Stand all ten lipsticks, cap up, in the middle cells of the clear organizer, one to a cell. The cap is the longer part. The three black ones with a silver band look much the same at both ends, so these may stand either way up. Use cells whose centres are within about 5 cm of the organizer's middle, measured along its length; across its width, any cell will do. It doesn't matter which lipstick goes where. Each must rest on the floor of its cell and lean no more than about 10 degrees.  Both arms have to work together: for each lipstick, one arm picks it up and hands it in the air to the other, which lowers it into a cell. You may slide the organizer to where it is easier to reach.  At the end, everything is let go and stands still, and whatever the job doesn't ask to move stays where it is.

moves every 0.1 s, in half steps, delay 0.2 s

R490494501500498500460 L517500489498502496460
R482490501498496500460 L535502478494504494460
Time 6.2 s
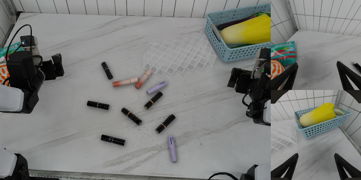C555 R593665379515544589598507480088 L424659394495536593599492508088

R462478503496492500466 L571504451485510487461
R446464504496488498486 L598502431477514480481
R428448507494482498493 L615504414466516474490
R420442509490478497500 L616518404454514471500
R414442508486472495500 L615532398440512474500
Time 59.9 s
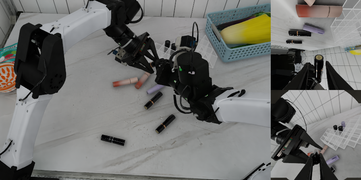C555 R517647376460535585583552517018 L516652378568567470546492588043

R506488494 L442466500526520504500
R513478489 L425478483547538507500
R532466506499500490500 L429492459565558512500
R548454525499500482500 L440486446577570511500
R560462558492498466500 L459486451585580508500
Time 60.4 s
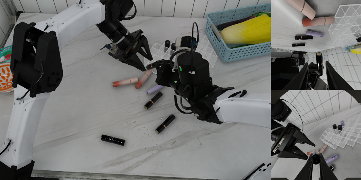C555 R519646375461537584584552516018 L507652377561574471557484581043

R559476576485494453500 L475496456587584510500
R556498582474488444500 L496510466587588510500
R551526579464484436500 L507520478585590512500
R553544571456480437500 L517520491583590512500
R554544565454480439500 L524516500583590514500
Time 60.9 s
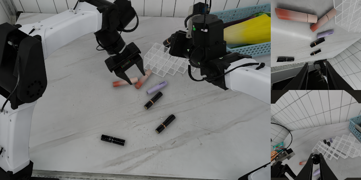C555 R533634397475550583595529511018 L503657364539590482590466526043

R552544557456480447500 L530512506579590515500
R547546549459480455500 L535510508577590517500
R538556532464480466500 L537508512571584517500
R534562522466482474500 L535514514565578518500
R520566503473486482500 L529518516555566516500
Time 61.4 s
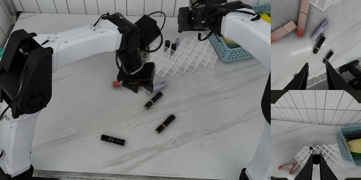C555 R543637413486569571599506515018 L510663360523597500590479462043

R508562495479488487500 L523524518547556515500
R499550488485490493500 L513528519535538512500
R497540492492492497500 L507530520525526508500
R497532492494494498500 L503522518516514505500
R495532492494494498500 L505512516512510501500
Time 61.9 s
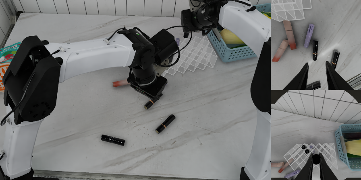C555 R545643414488576564598501518018 L513668360517598514577495437043

R496530494494494498500 L505504512510506499500
R496526494494496498500 L505502510508504497500
R496526494494496498500 L505502508508504499500
R498526494494496498500 L504502506506504500500
R498526494496496498500 L504500506506502500500
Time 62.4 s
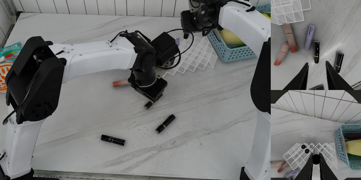C555 R545644413488576564598500519018 L513669361516597516575498434043

R498520496 L504500504
R498510498
hold
R498496502
R500496502
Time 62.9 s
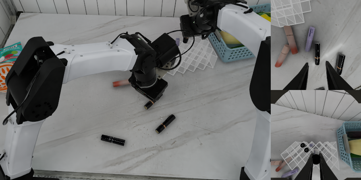C555 R545647413487578562598500520018 L513669362516597518575500434043

hold
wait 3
R500500498 L500510498
R502500496498500500500 L500524498500502498500
L502542498
L504550500
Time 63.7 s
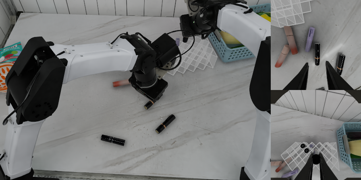C555 R545647413487577562598500521018 L513672361516597518575500433043

R500502498 L510548505
R500506498496500500500 L513548507
R500516498 L511540507
R500522498494500498500 L508530505
R500530498492500499500 L506518504
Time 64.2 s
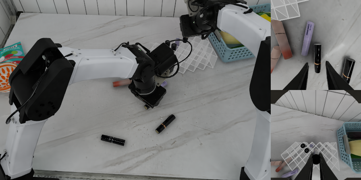C555 R545647413487577562598500521018 L513679361516597518574500433043

R500536500490500499500 L506512502
R502542500490500499500 L502512502
R500542498490500499500 L502512500
R500540500490500499500 L500512498
R502538502492502499500 L500512498
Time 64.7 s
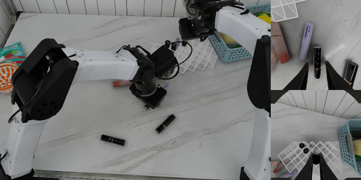C555 R544653413487580559598501521018 L514680362518596519574500433043

R500546502496502498500 L500510498498502502468
R500548504500500500500 L500506498498502500468
R500550504504502500500 L500502498498502500483
R500548506506502500500 L498502500498500500493
R500538506506500500500 L498502500498500500493
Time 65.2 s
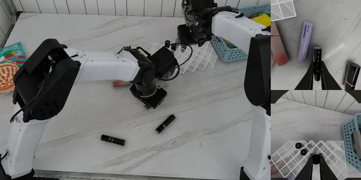C555 R545660412488581557598500521018 L514681362518597519574500432019

R502528506506502502500 L498502498498500500493
R503514508506502500500
R499506508
R500502506
R502504504
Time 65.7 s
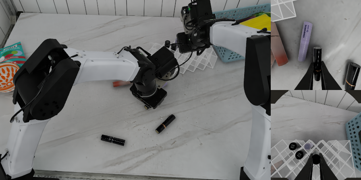C555 R545665412487580559598500521018 L514681362518597519574500432019

R504506502
R502506502
R502506502
R502506500
R502504500
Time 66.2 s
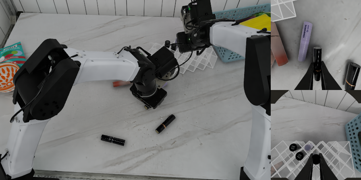C555 R545665413487579560598500521018 L514681362518597519574500432018

hold
hold
hold
R502502500500500500514
R502502500500500500513
R502502500500500500509
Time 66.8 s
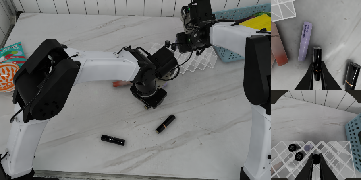C555 R545666413488579560598500521022 L514681362518597519574500432018

hold
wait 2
R498496498 L502494500
R498490498500500502500 L502488502502500498490
R500476500504500502500 L506474504504500496490
R500462500506500502500 L509460507507500491504
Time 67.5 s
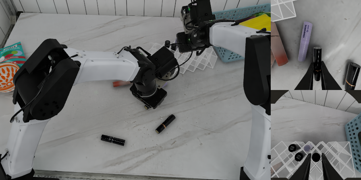C555 R545666413488579560598500521031 L514681362518597519574500432018

R497436490505496508500 L511436507507502484500
R497410482503494514500 L509412509508504475490
R473388450496482534513 L511388521515514451490
R451372427494472555513 L517366541523522428504
R428378409489464573508 L522364565536530411500
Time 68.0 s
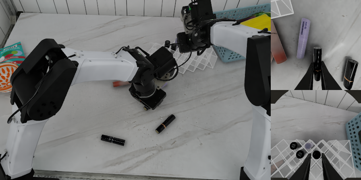C555 R544663410484580557597504522036 L513679359522596516571495430018

R413402392481458581500 L537364578550536402490
R408434384473456580500 L549372575558540406490
R408448386471456576500 L555370570562542412504
R417446399476464566500 L557364568563538424500
R428436411484470555500 L550360565564532434490
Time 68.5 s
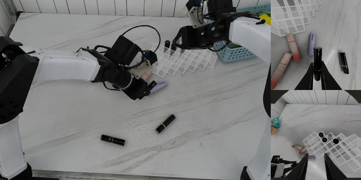C555 R531650393439568540579549538044 L510670368564574520552477418018

R445432432493478543500 L542368555557526446490
R457432451500484532500 L533386542547520459504
R468440468503488522500 L524406530536512470500
R476450478505492516500 L519422521527508478490
R483456483505494512500 L515434517521506483490
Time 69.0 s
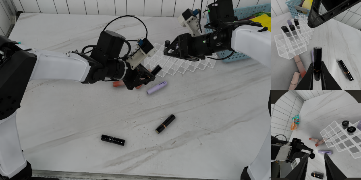C555 R525646384425559529566565538044 L514660375580555524538483409018

R487458485507494510500 L511438515519504485504
R489458487507494510500 L511440517519502485500
R489458487507494510500 L509440519519500485490
R489464489507494508500 L509444517517500487490
R493478492504496504500 L507450514513500489504
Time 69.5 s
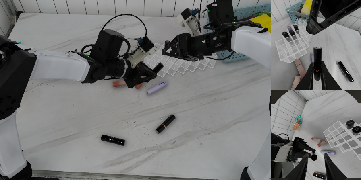C555 R524644383422556529563567540044 L515658375582552524536485408018

R496494496 L505460508511500491500
L504472506508500493490
L502486504
L500500502500500500504
L500504500
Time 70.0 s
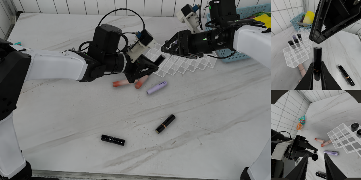C555 R523640382421554529561567542044 L516652377585545527535489407018

L500504500498500502490
L500504500
L500504500498500502504
L500504500
L500506500498500502490
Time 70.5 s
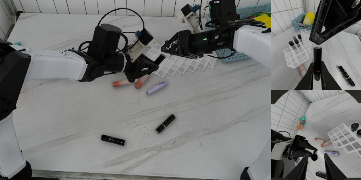C555 R523640382421554529561567542044 L516651377585545527535490407018

L498506498
L498508498498500502504
L500506498
L500506500498500500490
hold
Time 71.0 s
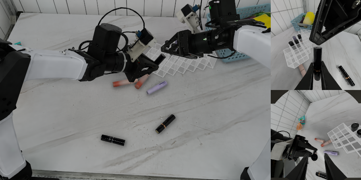C555 R523640382421554529561567542044 L516652377585545527535489407018

L500504500498500500504
R495504492
R489508481 L500504500498500500490
R483518479
R479520479 L500504500500500500504
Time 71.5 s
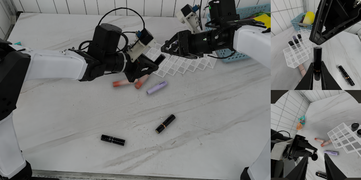C555 R522641381421554528561567542044 L516652377585546527535489407018

R481510491506504502500
R484502497508506501500 L500502500500500500490
R488494503508506503500
R492488505508506503500 L500502500500500500504
R496484506506504504500
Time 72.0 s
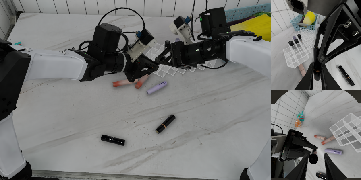C555 R518648377421556526561567541044 L516652377585546527535489407018

R498484504506504502500 L500504500498500500490
R500484504506504502500
R500484502506504502500 L500502500500500500504
R500484502504504502500
R500484502 L500502500500500500490
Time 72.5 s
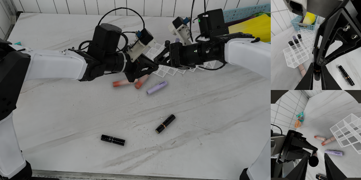C555 R518648378421556527562567542044 L516652377585546527535489407018

R500486502504502502468
R500492500502502502468 L500502500500500500504
R500498500500500502483
R498500500500500502494 L500502500500498500490
R498500500500500502494
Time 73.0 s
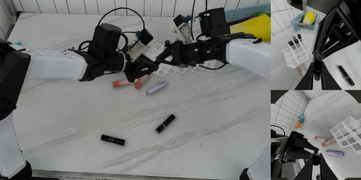C555 R518646378422555529562566542019 L516652377585545526535489407018

R498500500500500502494 L500502500500498500504
R498498500500498500504 L500502500500498500526
R498498500 L500500500500498500525
L500502500500498500516
hold
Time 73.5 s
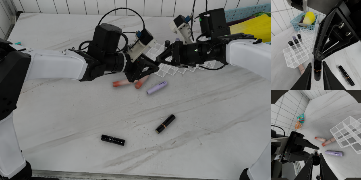C555 R518646378421554529562567542019 L516651377585545527535489407042

L498504498
L498506498
L475494490
L455482481500500502500
R511484507 L428482447501506516500
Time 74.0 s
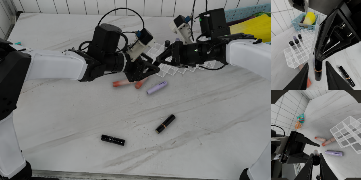C555 R518647378422555529562567542019 L516652377585545527536489407043

R521474513502500500500 L410474420504514528500
R545468539507512484500 L413490392507526546500
R564472560512522467500 L413520376504534562500
R578484581516534445500 L413554368499542576500
R586502590519542431500 L410572360496548584500
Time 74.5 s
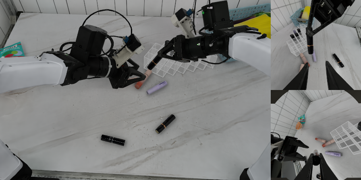C555 R522638384426557536567559544019 L500650363576561523530499405043

R590528592515546423500 L410568360494554585500
R594542588511548419500 L409552366497558580500
R586550580507542427500 L412536380499556568500
R583550573508538435500 L414530387498552560500
R570554553505532448500 L424528407497542546500
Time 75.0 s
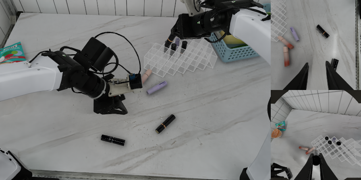C555 R532636400459572556591525534019 L489662341547588503501503400043

R557558536503526460500 L431528420497534538500
R538552522502518472500 L444530444496522526500
R527544514503512482500 L460524465495516518500
R521538513501510488500 L475512480497510510500
R519536509499508492500 L483502485497508508500
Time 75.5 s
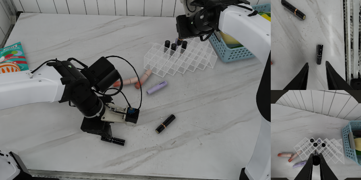C555 R539642405481577561597505525019 L480668329528596496482501402043

R517530509499508492500 L485500485496506506500
R515530507500508494500 L485500483496506506500
R515530507500508494500 L485500483494504506500
R514530505500506494500 L487500483494504506500
R512526505498506494500 L487500485496504504500
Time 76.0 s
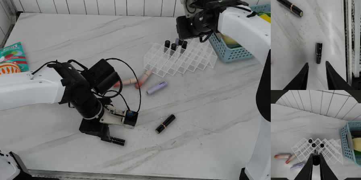C555 R540643406483576562597503524019 L480668329527596496480502402043

R508516505 L491498489
R504506504 L493498492
L496496496
R500494502 L500496498
R500496500
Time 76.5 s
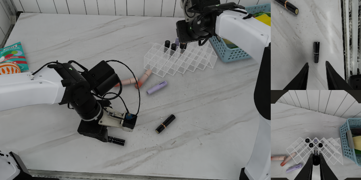C555 R541647406486578561598500521019 L478669328524597494478500402043

R500496500
R500496500
R500496500
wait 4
R498494500502500502500 L502508502500502500500
R496492502502498504500 L502516504500506500500
R496492502 L504532504498506500500
R496494502 L504544506498508500500
R496496502 L508552505
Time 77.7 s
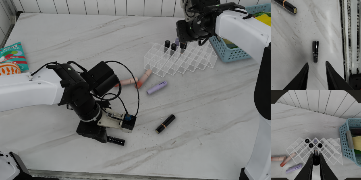C555 R541647407486578561598500521019 L478670327524597494477500403043

R496500502 L510552503
R496506504500500502500 L514544505
R496514502498500500500 L515536507
R496522502 L515528507
R496528502494500498500 L512522505
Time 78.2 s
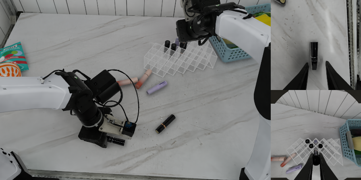C555 R541647407486577562598501521019 L478679327523597493475498403043

R498534502494500498500 L508516503
R500538502492500499500 L506512502
R500540500492500499500 L506510500
R498542500492500499500 L504510500
R498546502490500499500 L504510498
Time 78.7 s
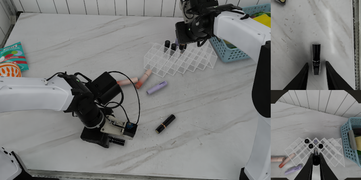C555 R541651407487579560598500521019 L478680328524597494475500403043

R498548502490500499500 L502508498
R498548504496500498500 L502504498
R498546504
R498544504504500500500 L502502500500500500468
R500548502504500500500 L500502500500500500468
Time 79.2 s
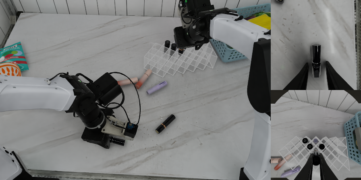C555 R541657408487581558598500521019 L479681328524597493474499403035

R500544500 L500502500500500500483
R498534500504500500500 L498500500500500500492
R498524502 L498500500500500500492
R498518500 L498500500500500500492
R500514500 L498502500
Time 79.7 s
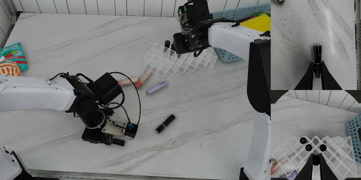C555 R541662408487579560598500521019 L479681328524597493474499403019

R500514498 L500500500
R500516496
R500518494
R500516496
R500512496
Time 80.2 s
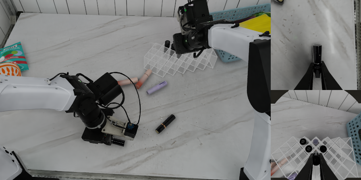C555 R541662408486579560598500521019 L479681328524597493474499403019

R500508498
R500504498
hold
hold
hold
